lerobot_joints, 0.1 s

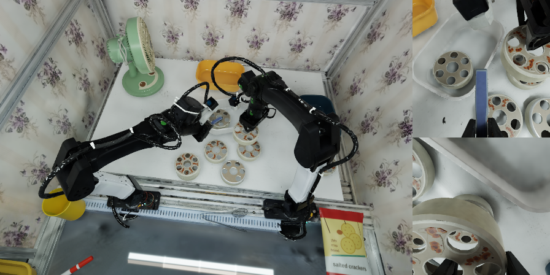R joints 28 107 92 -78 1 -21, 293 -140 133, 0 -1 -100, 77 -64 1, 43. L joints -48 74 54 -21 1 0, 255 26 183, 51 -55 -67, -73 -68 0, 10. Camera -196 8 894, 49 3 -87, 7 -100 0
{"right_j1.pos": 28.0, "right_j2.pos": 106.5, "right_j3.pos": 92.4, "right_j4.pos": -78.0, "right_j5.pos": 1.2, "right_j6.pos": -21.1, "right_grip.pos": 48, "left_j1.pos": -48.2, "left_j2.pos": 73.8, "left_j3.pos": 53.8, "left_j4.pos": -21.5, "left_j5.pos": 1.2, "left_j6.pos": -0.3, "left_grip.pos": 11}

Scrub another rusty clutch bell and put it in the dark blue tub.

{"right_j1.pos": 24.5, "right_j2.pos": 110.9, "right_j3.pos": 102.2, "right_j4.pos": -83.4, "right_j5.pos": 1.1, "right_j6.pos": -35.4, "right_grip.pos": 0, "left_j1.pos": -52.4, "left_j2.pos": 78.1, "left_j3.pos": 58.0, "left_j4.pos": -18.2, "left_j5.pos": 1.6, "left_j6.pos": -0.2, "left_grip.pos": 0}
